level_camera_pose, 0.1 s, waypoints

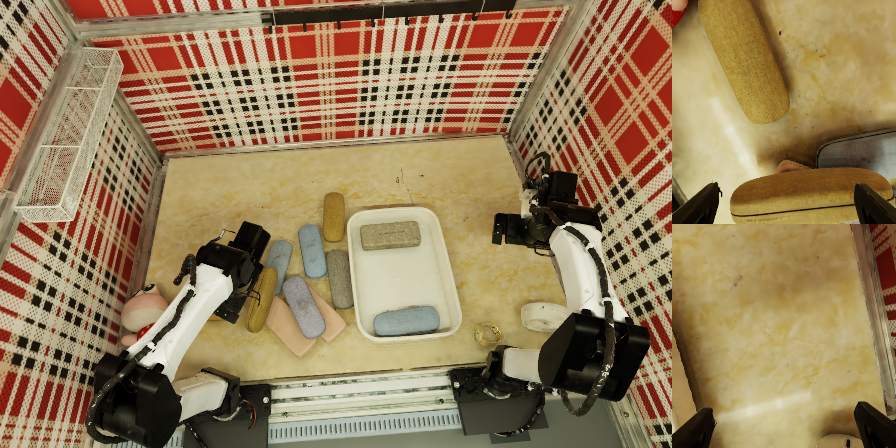R 406 809 441, 6 92 39, 99 0 -15, 92. L -249 843 316, -27 95 16, 37 -5 93, 89. Camera 977, -2 86 51, 100 2 0
R602702360506592539599500485092 L438711329473595516537495593089

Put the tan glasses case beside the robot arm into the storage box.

R601702360506592539599500485092 L422715328463593501504501600089
